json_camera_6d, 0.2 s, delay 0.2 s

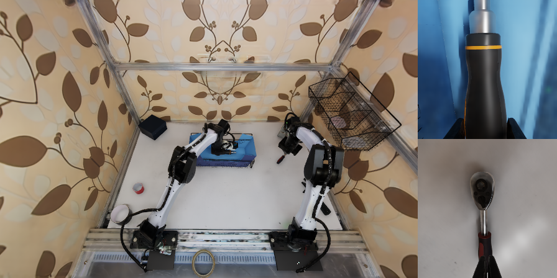R 443 78 984, 14 52 84, 68 57 -46, 0. L 54 72 1030, 10 46 88, -3 89 -46, 37. Camera 880, 0 -63 -77
{"right": {"position": [0.443, 0.078, 0.984], "rotation": [0.719, -0.640, 0.271, 0.680, 0.568, -0.463], "gripper": 0.000}, "left": {"position": [0.054, 0.072, 1.030], "rotation": [0.994, -0.023, -0.106, -0.029, 0.887, -0.461], "gripper": 0.037}}

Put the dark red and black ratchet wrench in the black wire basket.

{"right": {"position": [0.443, 0.078, 0.984], "rotation": [0.720, -0.640, 0.269, 0.679, 0.569, -0.465], "gripper": 0.000}, "left": {"position": [0.058, 0.077, 1.039], "rotation": [0.993, -0.017, -0.113, -0.037, 0.888, -0.459], "gripper": 0.015}}
